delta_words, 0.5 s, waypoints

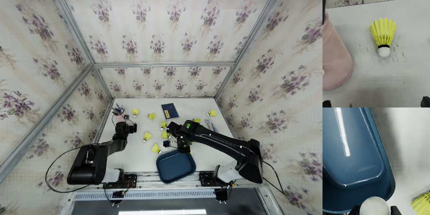R 134 655 216, 4 100 -2, 3 2 100, 28. L -255 713 433, -4 47 88, 100 9 -1, 89. Camera 791, 1 76 65, 100 -1 0

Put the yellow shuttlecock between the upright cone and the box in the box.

R left 17 down 56 near 41 ccw 23 tipleft 1 close 13 L right 0
